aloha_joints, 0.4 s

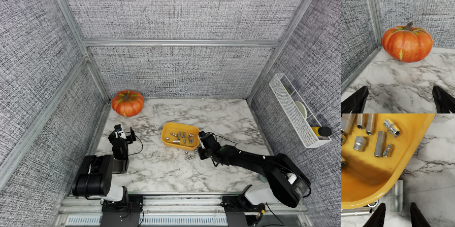R joints 37 84 38 -13 8 16, 278 -128 39, 50 18 -85, 33 -94 -1, 35. L joints 2 87 14 63 -12 -2, 366 350 124, 96 23 -18, 23 -97 0, 92. Camera -109 66 872, 63 0 -78, 0 -100 0
[0.042, 1.512, 0.237, 1.094, -0.203, -0.035, 1.00, 0.640, 1.468, 0.662, -0.221, 0.140, 0.273, 0.38]

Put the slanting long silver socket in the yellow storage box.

[0.042, 1.512, 0.237, 1.094, -0.203, -0.035, 1.00, 0.636, 1.537, 0.629, -0.131, 0.135, 0.263, 0.37]
